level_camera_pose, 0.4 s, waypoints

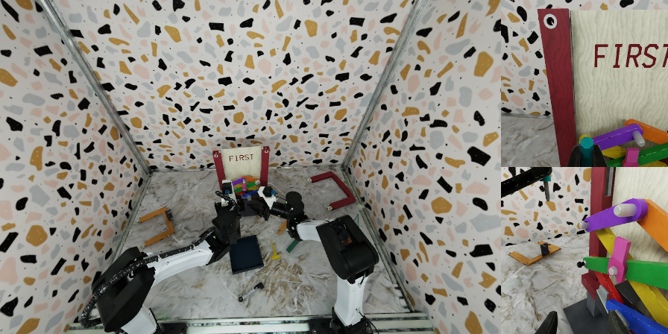R -12 696 460, -92 6 39, 39 -1 92, 39. L -94 595 450, -12 -1 99, 99 -1 12, 8. Camera 865, -2 73 68, 100 2 0
R497674365408506539539499592039 L476649363488499599599499512008

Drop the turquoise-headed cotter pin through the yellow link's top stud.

R497674365408506540540499592040 L476651369489500599599500511000
